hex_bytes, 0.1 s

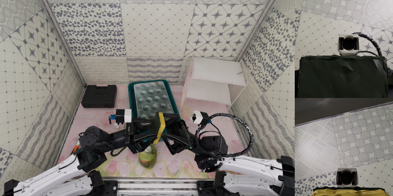R 52 411 227, -74 -66 11, -6 23 97, 84. L 25 433 226, 93 -33 15, 7 -23 -97, 51. Camera 884, 0 77 64, 100 0 0

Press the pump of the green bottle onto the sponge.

8037FB76F800800800160800800800800800800800
